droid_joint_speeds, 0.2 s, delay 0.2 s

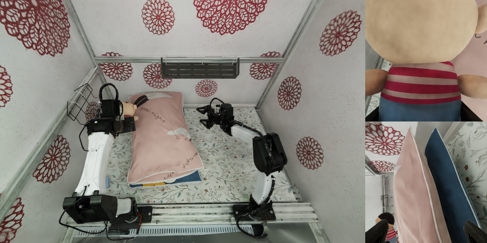R joints 16 112 76 13 -36 74, 499 -64 192, 57 76 -31, -14 -28 -95, 92. L joints 4 77 87 -62 -3 -7, 339 336 294, 63 9 -77, 18 -98 3, 74. Camera -135 61 882, 65 -2 -76, -2 -100 1

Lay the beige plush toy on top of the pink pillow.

[0.00, 0.00, 0.00, 0.00, 0.00, 0.00, 0.01, -0.46, 0.30, 0.29, -0.05, -0.28, -0.34, 0.33]
